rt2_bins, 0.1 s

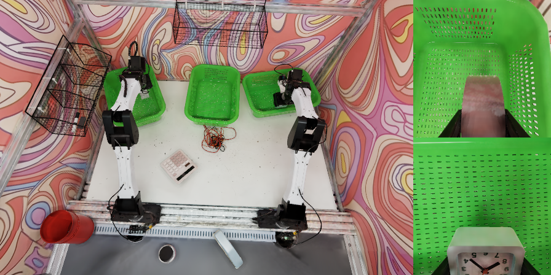R 595 -363 44, 40 -2 -91, 16 -98 9, 60. L 609 374 115, 54 27 -80, 43 -90 -1, 41. Camera -117 13 963, 46 1 -89, 4 -100 1

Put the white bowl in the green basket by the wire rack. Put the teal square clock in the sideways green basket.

0 128 128 128 128 128 128 202 128 128 128 128 128 128 255
